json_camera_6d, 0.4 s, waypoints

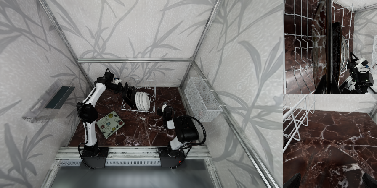R 225 145 957, 7 -41 91, 100 -3 -9, 94. L -158 -34 895, 71 24 66, 68 -45 -57, 7. Camera 905, -1 -64 -77
{"right": {"position": [0.225, 0.145, 0.957], "rotation": [-0.064, -0.913, -0.402, 0.995, -0.029, -0.091], "gripper": 0.094}, "left": {"position": [-0.158, -0.034, 0.895], "rotation": [-0.158, -0.859, 0.488, 0.684, -0.451, -0.573], "gripper": 0.007}}

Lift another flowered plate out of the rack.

{"right": {"position": [0.225, 0.145, 0.957], "rotation": [-0.063, -0.913, -0.402, 0.995, -0.029, -0.091], "gripper": 0.094}, "left": {"position": [-0.156, -0.059, 0.863], "rotation": [-0.144, -0.888, 0.437, 0.624, -0.425, -0.656], "gripper": 0.000}}
